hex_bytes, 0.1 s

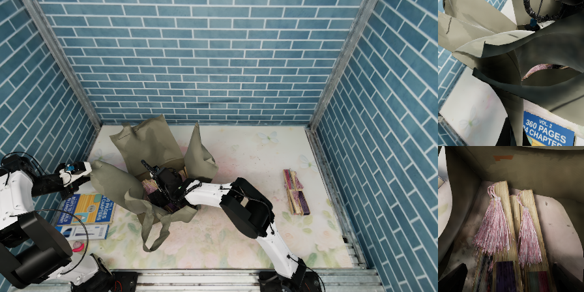R -226 845 448, -52 76 38, 71 14 69, 90. L -424 662 412, 59 57 57, 42 38 -82, 5. Camera 880, 1 77 64, 100 -1 0

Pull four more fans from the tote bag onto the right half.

7FF7EB7FD800800800002800800800800800800F74
